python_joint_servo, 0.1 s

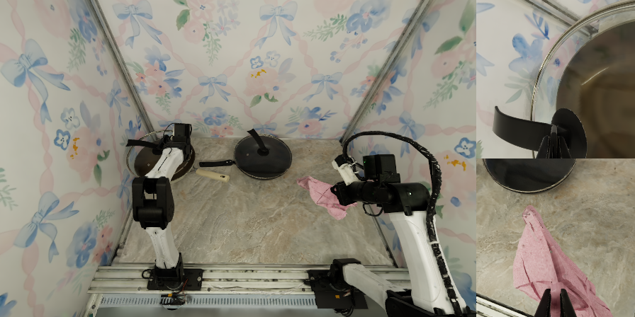R joints 3 61 82 -77 -9 -14, 232 -264 288, 53 19 -82, 34 -94 0, 9. L joints -1 111 92 -23 -50 33, 504 426 208, 48 75 -45, 9 -55 -83, 6. Camera -118 78 882, 63 -1 -77, 1 -100 1
right.servo_j([0.052, 1.064, 1.428, -1.342, -0.165, -0.236])
right.gripper.move(0.009)
left.servo_j([-0.011, 1.938, 1.603, -0.407, -0.872, 0.576])
left.gripper.move(0.006)

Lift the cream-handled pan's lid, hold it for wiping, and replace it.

right.gripper.move(0.000)
left.servo_j([-0.010, 1.947, 1.617, -0.303, -0.879, 0.572])
left.gripper.move(0.000)
